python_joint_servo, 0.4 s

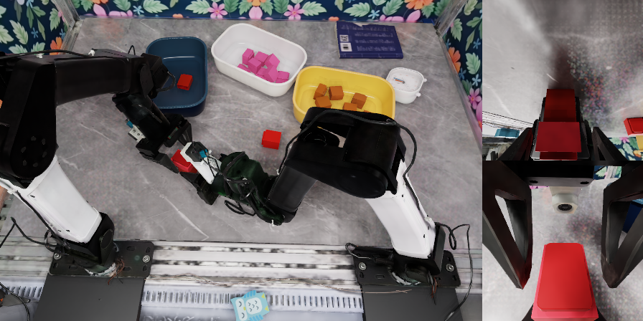R joints 68 129 45 65 6 1, 207 152 18, 45 83 -32, 88 -47 0, 31. L joints -14 95 56 -57 29 -75, 217 165 55, -24 -43 -87, 88 -48 0, 61. Camera -133 20 693, 48 2 -88, 3 -100 0
right.servo_j([1.183, 2.245, 0.791, 1.138, 0.104, 0.023])
right.gripper.move(0.031)
left.servo_j([-0.249, 1.665, 0.970, -0.990, 0.501, -1.306])
left.gripper.move(0.061)

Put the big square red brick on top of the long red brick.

right.gripper.move(0.025)
left.servo_j([-0.197, 1.637, 1.065, -1.111, 0.404, -1.248])
left.gripper.move(0.052)
